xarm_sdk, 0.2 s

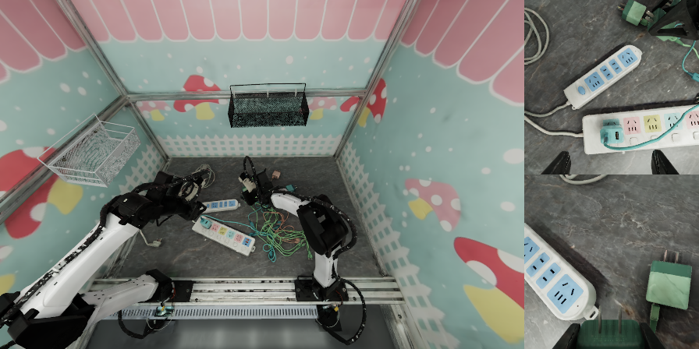R 395 9 81, 39 62 -68, 73 -66 -17, 40. L 260 179 224, 49 -22 -84, -50 -87 -6, 56. Camera -58 -76 795, 63 0 -77, -1 -100 0
right.set_servo_cartesian([394.8, 9.5, 81.4, -165.6, -45.5, 37.8])
right.set_gripper_position(370)
left.set_servo_cartesian([259.5, 178.6, 224.0, -176.0, -32.4, -31.9])
left.set_gripper_position(512)

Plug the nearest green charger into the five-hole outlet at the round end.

right.set_servo_cartesian([409.4, 7.8, 104.9, -136.1, -34.6, 5.4])
right.set_gripper_position(0)
left.set_servo_cartesian([306.0, 124.4, 229.1, -156.2, -36.0, -61.2])
left.set_gripper_position(513)
